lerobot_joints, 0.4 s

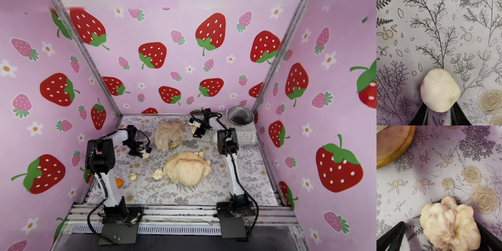R joints 9 148 123 -47 -31 -53, 543 -136 14, 21 53 -82, 92 -39 -1, 91. L joints 0 118 80 -55 13 107, 359 260 19, -6 -24 -97, -95 30 -1, 27. Camera -133 -60 899, 64 -1 -77, -4 -100 -2
{"right_j1.pos": 9.4, "right_j2.pos": 147.8, "right_j3.pos": 123.3, "right_j4.pos": -46.7, "right_j5.pos": -30.6, "right_j6.pos": -53.0, "right_grip.pos": 98, "left_j1.pos": -0.2, "left_j2.pos": 118.0, "left_j3.pos": 79.9, "left_j4.pos": -54.8, "left_j5.pos": 13.3, "left_j6.pos": 106.6, "left_grip.pos": 29}

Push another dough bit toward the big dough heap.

{"right_j1.pos": 10.8, "right_j2.pos": 140.8, "right_j3.pos": 115.0, "right_j4.pos": -47.9, "right_j5.pos": -33.1, "right_j6.pos": -60.9, "right_grip.pos": 99, "left_j1.pos": -8.4, "left_j2.pos": 113.2, "left_j3.pos": 74.1, "left_j4.pos": -52.0, "left_j5.pos": 17.2, "left_j6.pos": 104.1, "left_grip.pos": 29}
